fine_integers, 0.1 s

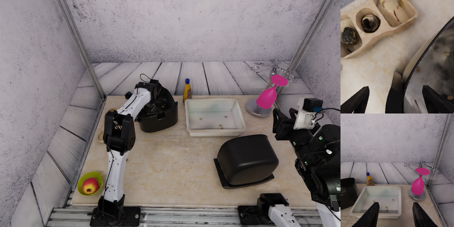R 215 -304 420, 100 1 -9, 1 -100 -1, 46. L 470 236 128, 24 41 -88, 84 -54 -3, 75. Camera -176 53 880, 65 2 -76, 0 -100 -3
21473,-30372,42006,-23063,-3,-21173,4646,46964,23627,12754,-24809,-13387,-6054,7530

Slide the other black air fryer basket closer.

21488,-30359,42001,-23060,-16,-21168,4670,47167,23356,12090,-25245,-13444,-6032,7496
